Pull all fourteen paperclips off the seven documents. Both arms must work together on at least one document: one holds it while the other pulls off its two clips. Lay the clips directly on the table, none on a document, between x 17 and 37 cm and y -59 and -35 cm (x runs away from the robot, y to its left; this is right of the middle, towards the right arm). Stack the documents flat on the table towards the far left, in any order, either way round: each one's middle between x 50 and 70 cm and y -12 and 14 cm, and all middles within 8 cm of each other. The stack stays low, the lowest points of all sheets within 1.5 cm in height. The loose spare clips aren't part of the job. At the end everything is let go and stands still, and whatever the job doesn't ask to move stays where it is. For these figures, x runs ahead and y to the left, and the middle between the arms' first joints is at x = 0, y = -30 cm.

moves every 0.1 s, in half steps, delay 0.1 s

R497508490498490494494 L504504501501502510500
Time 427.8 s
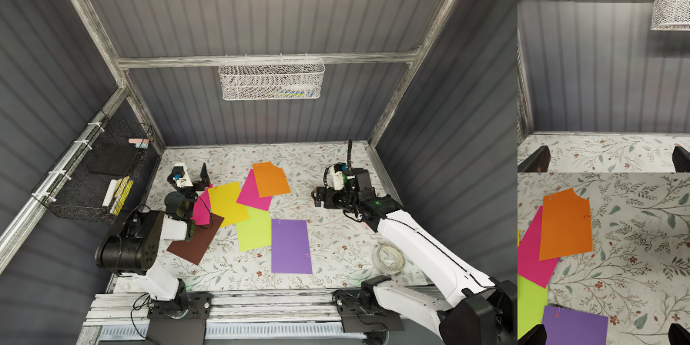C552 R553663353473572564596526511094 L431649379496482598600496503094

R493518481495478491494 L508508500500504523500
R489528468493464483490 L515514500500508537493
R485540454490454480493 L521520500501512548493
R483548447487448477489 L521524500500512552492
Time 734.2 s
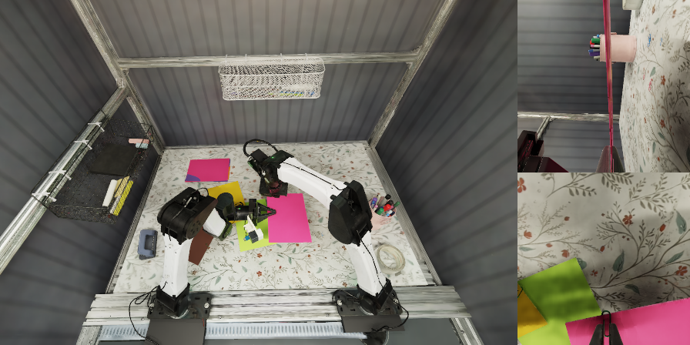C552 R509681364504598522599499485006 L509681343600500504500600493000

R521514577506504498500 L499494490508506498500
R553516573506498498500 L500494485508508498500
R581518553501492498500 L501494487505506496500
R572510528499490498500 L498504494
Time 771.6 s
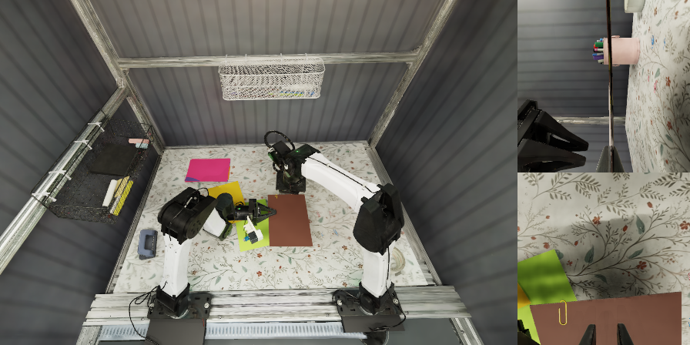C552 R521671362499598522599503489018 L509680342600498502502600498000

R459512493496508495500
R476510490496506495500
R486512494498506494500
R490514494498504494500
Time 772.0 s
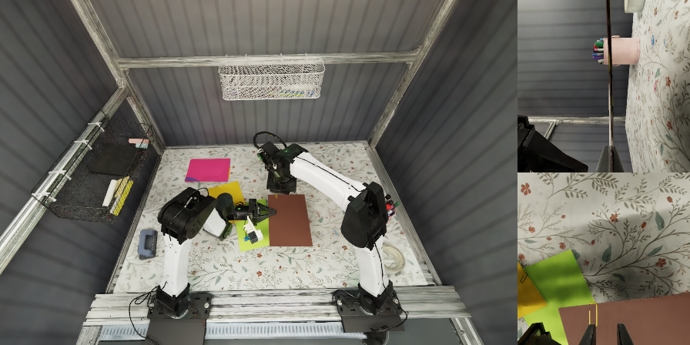C552 R514672362499598521599504486018 L509680342600498502502600498000

R486514495498502494500
R484516496498502494500
R486516494
R488514495
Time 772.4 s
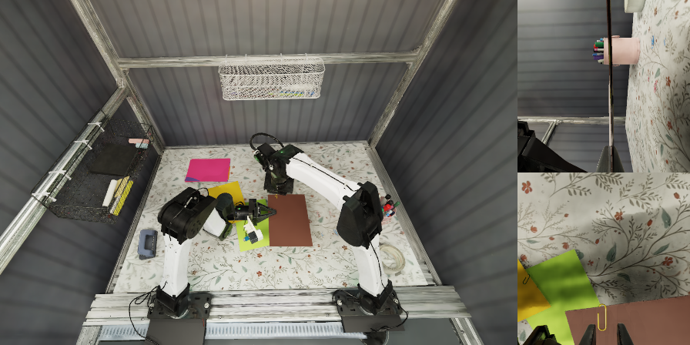C552 R512673362500598520599503484018 L509680342600498502502600498000

R488514495
R491510496
R497508497
R501506496
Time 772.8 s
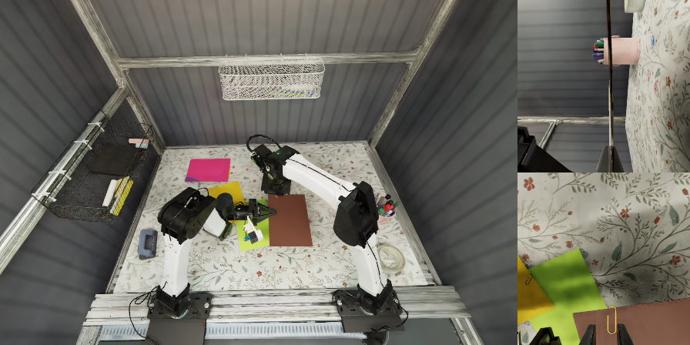C552 R510675362500598520599503484018 L509680342600498502502600498000

R503506497
R503506497
R503506497
R501506496
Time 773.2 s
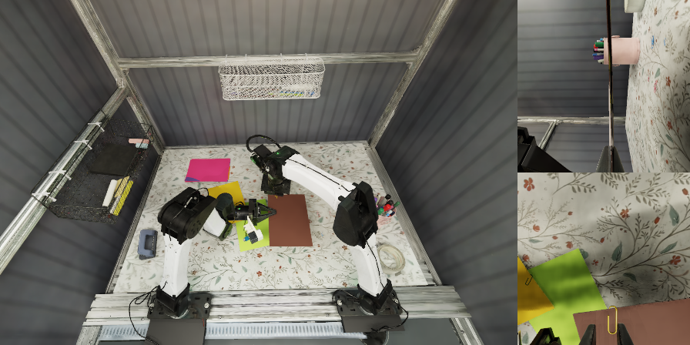C552 R510675362501598520599503484018 L509680342600498502502600498000

R501504496
hold
hold
hold
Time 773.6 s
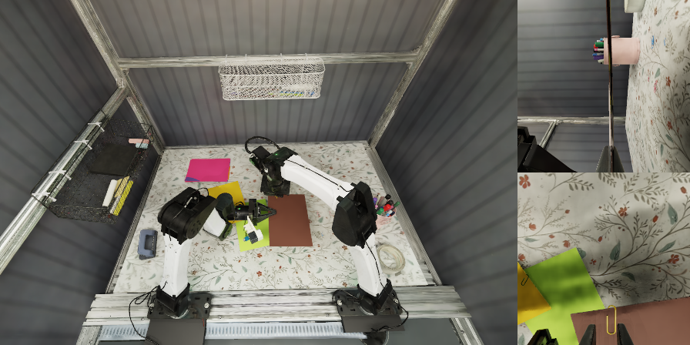C552 R510676361503598520599501484018 L509680342600498502502600498000

hold
R503500495
R506500490
R506500486
R505500488
R502490493
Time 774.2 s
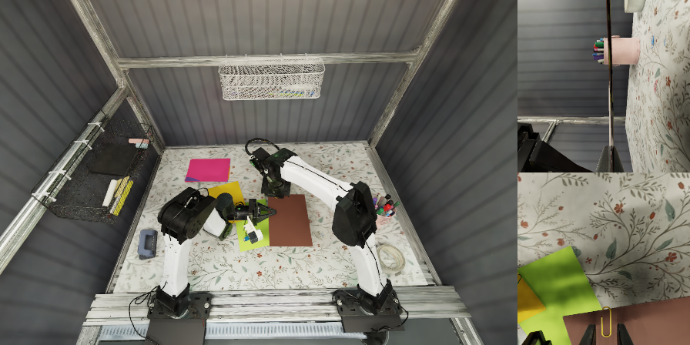C552 R511677360504598518599499483018 L509680342600498502502600498000

R499484498505502505500
R499482498505502505500
R499482498505500505500
R499482496505500505500
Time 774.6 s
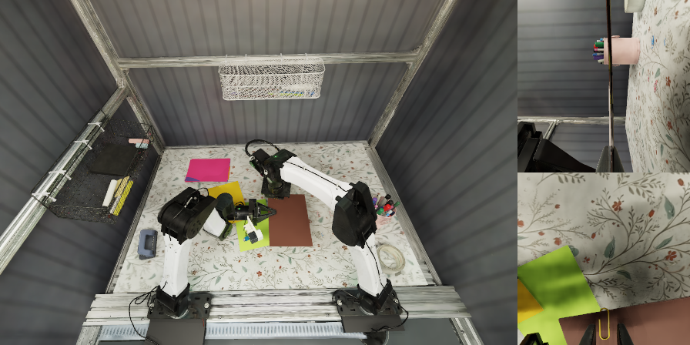C552 R511678360505598518598498483018 L509680342600498502502600498000

R499482498505500505500
R498484501
R499490502
hold
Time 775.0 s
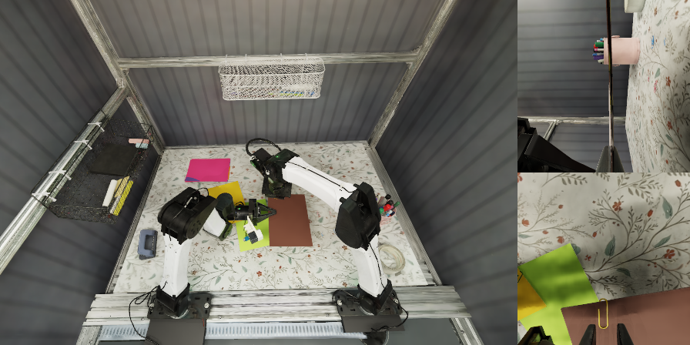C552 R511676359503598520599500483018 L509680342600498502502600498000

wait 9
R501506502
R499510504499496498500
R499510502
R499510502
R499512502
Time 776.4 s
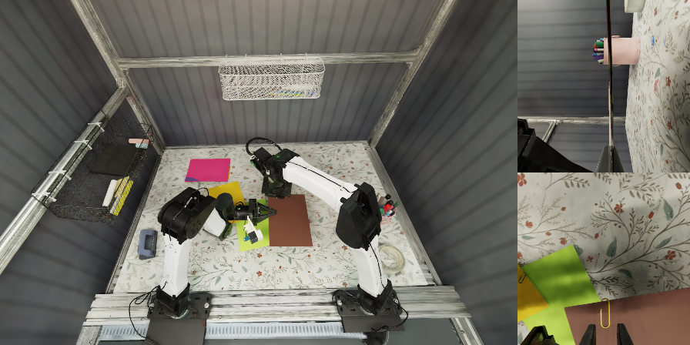C552 R511675360503598521598501483018 L509680342600498502502600498000

R499514502
R499518502
R501520502
R501522502
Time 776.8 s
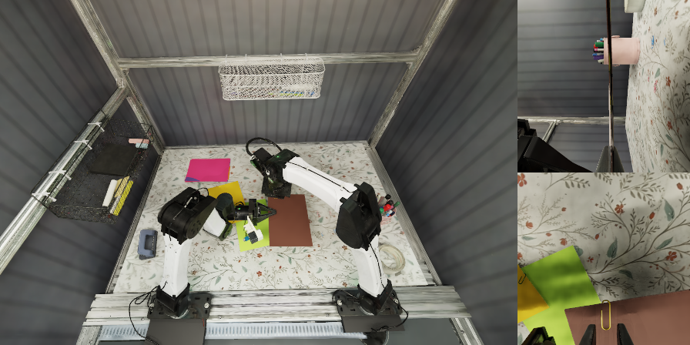C552 R511676360502598521598501483018 L509680342600498502502600498000

R501520502
R499520502
R499518502
R499518502
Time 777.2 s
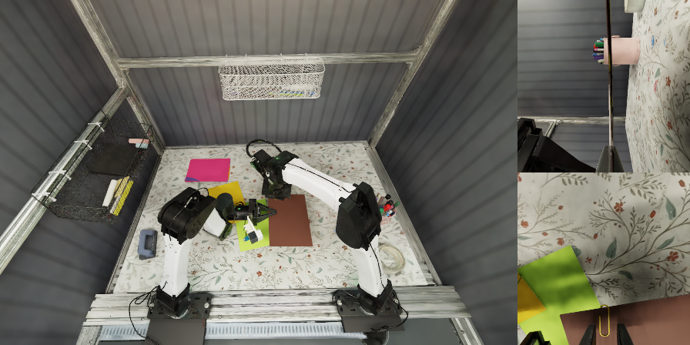C552 R511678360503598521598501483018 L509680342600498502502600498000

R499520502
R499522502
R499524502
R499526502 L500494500
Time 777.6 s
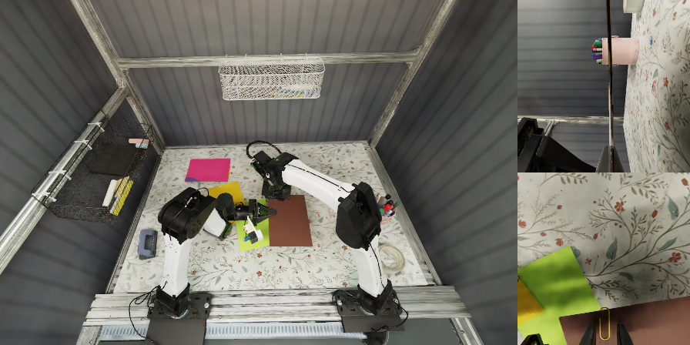C552 R511679360503598521598501483018 L509680342600499502501600496000

R499526502 L500492500
R501522502 L500490500506500498500
R500520500 L500488500508500498500
R500518500 L500486500509502495500
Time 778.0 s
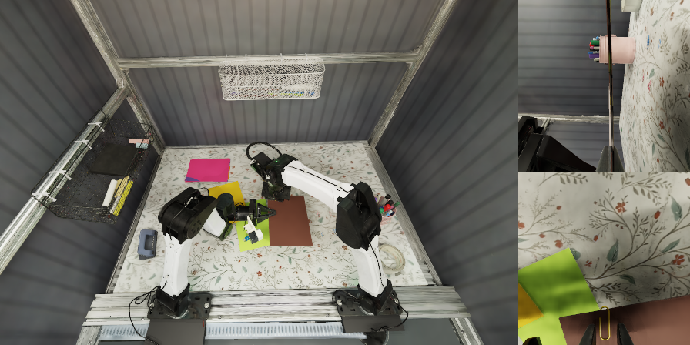C552 R511681360502598521598501483018 L509682342600500503500600493000

R500516500 L499486498509502495500
R502516499 L499486498509502495500
R502516499 L501486498510502497500
R502516499 L501486498510502497500
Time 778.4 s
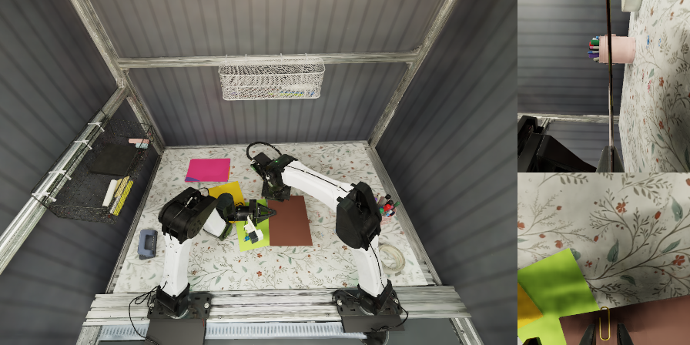C552 R510681360502598522599501483018 L509682342600500503500600493000

R502514499 L501486498510502497500
R501514498 L499484498509502495500
R501512498 L499484498509502495500
R501512498 L501484498510502497500
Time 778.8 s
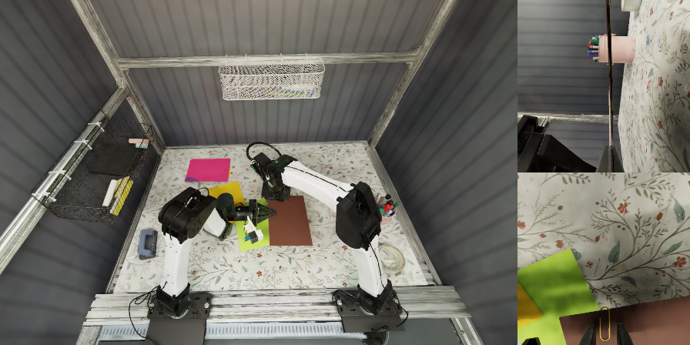C552 R510681360502598522599501484018 L509682342600500503500600492000

R503512497 L501484498510502497500
R503512497 L501486498510502497500
R503512497 L501486498509502495500
R503512497 L501486498507502496500
R503512497 L501486498509502495500
R503512497 L501486498507502496500
R503512497496502499495 L501486498507502496500
R503512497496502499495 L501486498507502496500
R503512497496502499493 L501486498507502496500
R505512496495502497495 L502486499507500496500
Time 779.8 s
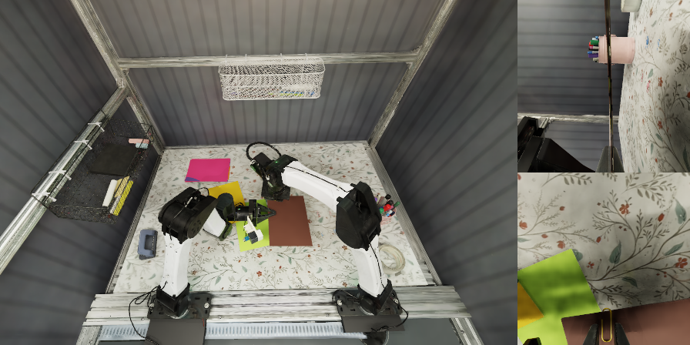C552 R510681360502597522599502485012 L509682342600500502500600493000

R505512496 L500486500507500496500
R505512496 L501486502507500496500
R505512495 L501486502507500496500
R503512495 L501486502507500496500
R501510496496502499495 L501486502507500496500
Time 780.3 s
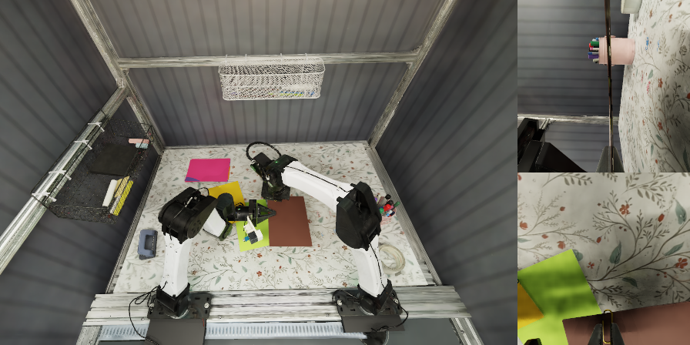C552 R510681361502597522599502485008 L509682342600500502500600493000

R501508496496500499495 L501486502507498496500
R499508496496500499495 L501486502508498498500
R499508496496500499495 L501486502508498498500
R499508496496500499495 L501486502508498498500
R499508496496500499506 L501488502508498498500
R499508496 L501488502508498498500
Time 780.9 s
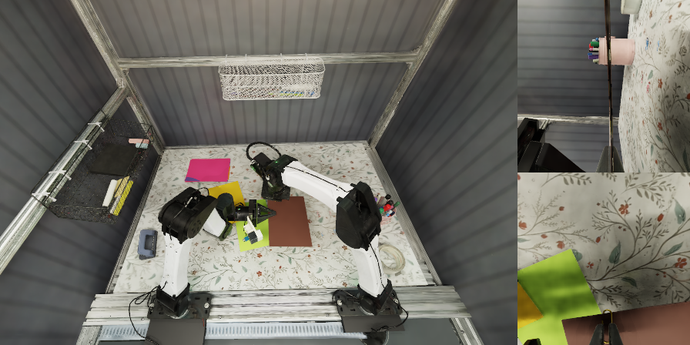C552 R510681360502597522599502485006 L509682342600500502500600493000

R499508496 L501488502507498496500
R499510496 L501488502507498496500
R499510496 L501488502507498496500
R499510496 L501488502507498496500
R499510496 L501488502507498496500
R499510496 L501488502507500496500
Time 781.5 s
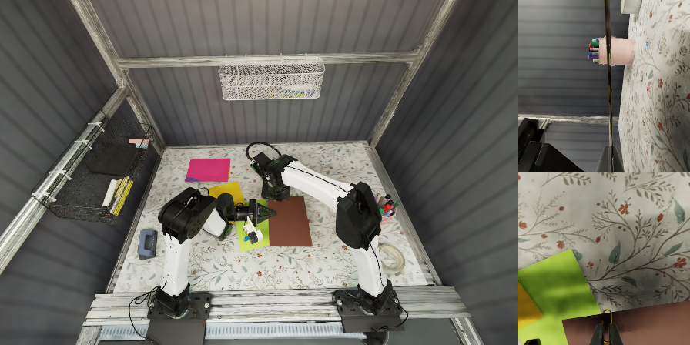C552 R510681360502597522599501485006 L509682342600500502500600493000

R499510496 L501488502507500496500
R499510496 L499488502507500496500
R499510504500500500500 L501488502507500496500
R501510512504500499500 L501488502507500496500
R502510522 L499488502507500496500
R504510530508500498500 L501488502507500496500
R507510542505500496500 L500488500507500496500
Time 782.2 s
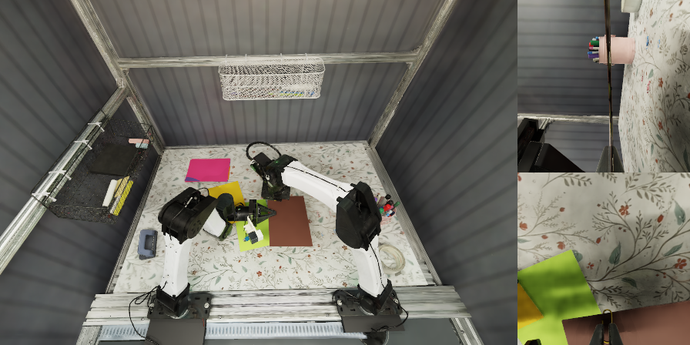C552 R510681361502597523599501485006 L509682342600500503500600493000

R510510553505502496500 L499488498507502496500
R517508568505502496500 L499486496507504496500
R524508579508502498500 L502486491509506495500
R552508569506496498500 L501486489509506495500
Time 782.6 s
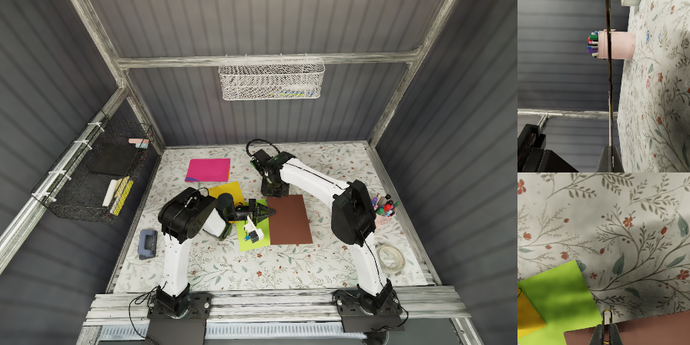C552 R510682366502597523599501485006 L509682343600501505500600492000

R574506552501490498500 L502486493510506497500
R571494532502486499500 L498512501494498502500
R565476519503480503500 L494540516481490507500
R559456519507476509500 L493560519468488513500
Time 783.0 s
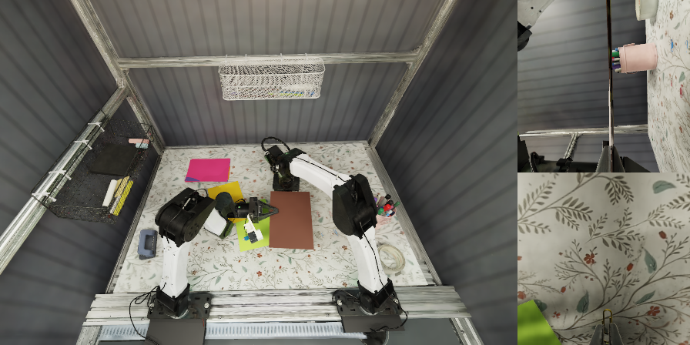C552 R524690373507598518599495485006 L511672340600492495508599512000

R561438527512474513500 L492566517463488516500
R540424531517480516500 L495566512463492516500
R547430527516480514500 L472558505465492516500
R548442518516476512500 L449550504467492515500
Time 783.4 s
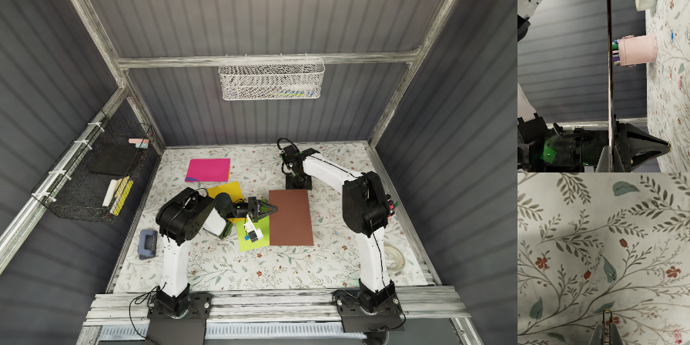C552 R535692374506599514600495493006 L510673342600493500507599511000

R552446509513474511500 L438544502469492515500
R543450492516476512500 L429530505474490511500
R535450478518478512500 L418520512476486511500
R522454465518480512500 L414516513478486510500
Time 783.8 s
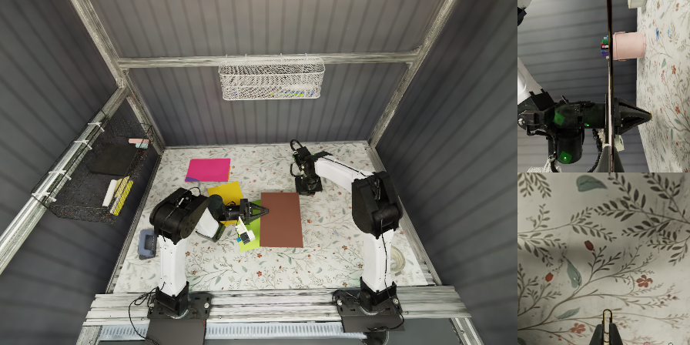C552 R545695371503599512600496501006 L500677342600496505504600506000

R507466465520480511500 L418506518482484509500
R498480469522482513500 L425506514482486509500
R493478481522486511500 L444514507479490508500
R490476492522484513500 L447522519475484509500
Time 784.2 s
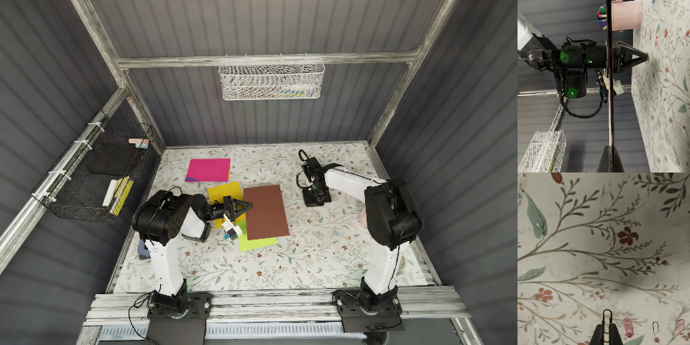C552 R551699359502599510600497509006 L485675348598498520501600506000

R486476502525480514500 L448526529473476507500
R484470509522482513500 L459524526473480507500
R484470511522482513500 L456524537475474507500
R482468517522482513500 L455528548472468505500
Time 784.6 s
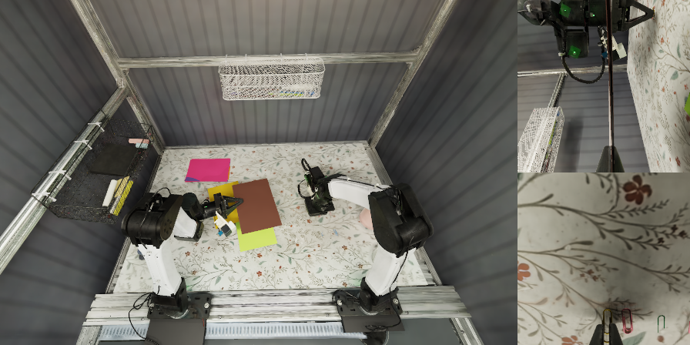C552 R552703353501599511599498516006 L477675353595500532499600504000

R484466517520486511500 L463528539474474505500
R483470515518488512500 L457526547474470505500
R487480512515488510500 L455524554474466505500
R486480510515490510500 L461520548476472504500
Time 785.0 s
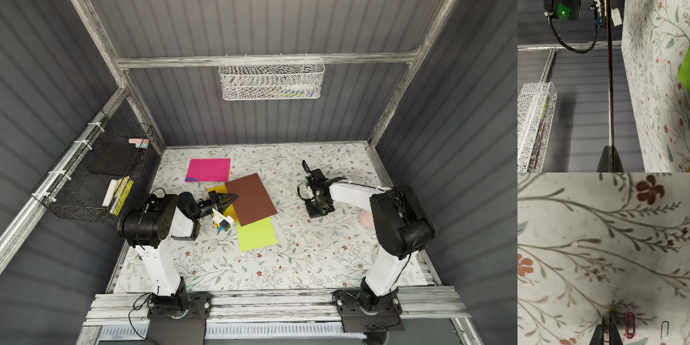C552 R552704353499599514598498521006 L470677360588503547497600499000

R486490510511492509500 L457520553476468504500
R486498508508494508500 L451524557476464504500
R486500508507496509500 L461524546476472504500
R487498506506496507500 L454524552476468504500
